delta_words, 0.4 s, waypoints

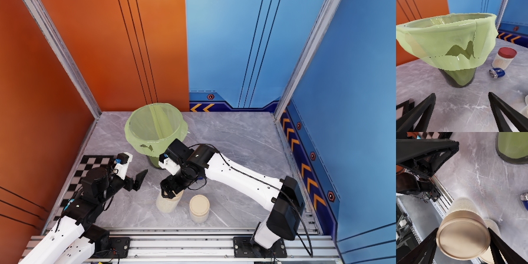R -91 673 281, -47 88 -6, 63 38 68, 83. L -251 679 377, 43 36 83, 88 6 -48, 94. Camera 868, 0 77 64, 100 0 0

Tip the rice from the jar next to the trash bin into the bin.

R right 23 up 45 near 13 tipnear 6 cw 7 tipleft 15 close 10 L right 39 up 36 near 57 tipaway 1 cw 13
